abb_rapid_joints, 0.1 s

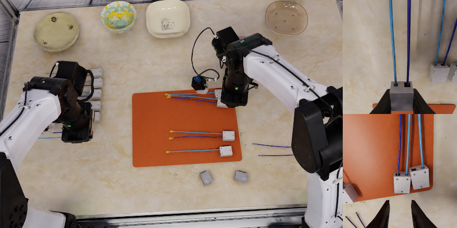R joints 26 125 99 -67 0 -56, 372 -128 46, -1 -2 -100, 99 -15 -1, 33. L joints -6 93 61 -60 1 -99, 264 275 64, -3 -1 -100, 100 4 -3, 24. Camera 6 12 853, 37 4 -93, 1 -100 -4
T_ROB_R: MoveAbsJ [25.8,124.7,99.0,-67.0,0.2,-55.9], vmax, fine, tool0;
T_ROB_R: g_MoveTo 33.1;
T_ROB_L: MoveAbsJ [-5.6,93.3,60.5,-60.3,0.6,-98.7], vmax, fine, tool0;
T_ROB_L: g_MoveTo 24.3;

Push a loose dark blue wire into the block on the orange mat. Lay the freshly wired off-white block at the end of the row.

T_ROB_R: g_MoveTo 33.9;
T_ROB_L: MoveAbsJ [-5.9,97.0,57.6,-52.4,0.1,-98.9], vmax, fine, tool0;
T_ROB_L: g_MoveTo 0.0;
